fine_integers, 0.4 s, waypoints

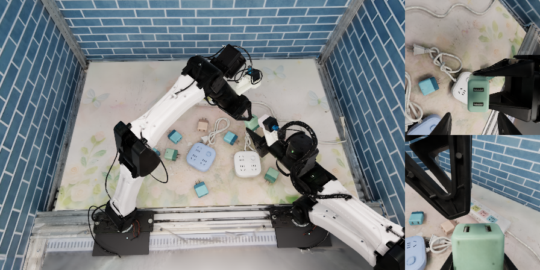R 258 -143 202, 82 54 -19, 57 -81 16, 40. L 276 -100 254, -6 -60 -80, -76 -49 43, 46. Camera -131 50 901, 46 -3 -89, -3 -100 1
25759,-14298,20210,-20874,-8161,-18002,3982,27603,-9996,25374,22715,-10849,2796,4629

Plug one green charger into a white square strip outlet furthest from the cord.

25774,-14272,20677,-20792,-8053,-18052,0,27389,-10024,26000,22501,-10932,3022,4684
